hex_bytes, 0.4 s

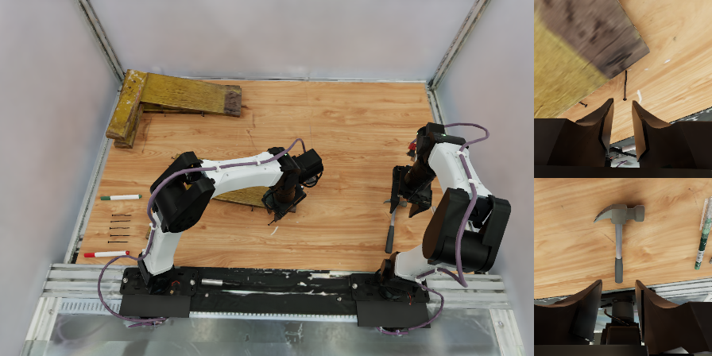R 364 850 366, -1 100 -2, 96 0 -28, 45. L 18 894 373, 5 100 6, 67 1 -74, 22. Camera 934, -1 88 48, 100 1 0

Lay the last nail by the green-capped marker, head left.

80080080080080080079F8057FB7FC800800800BC1
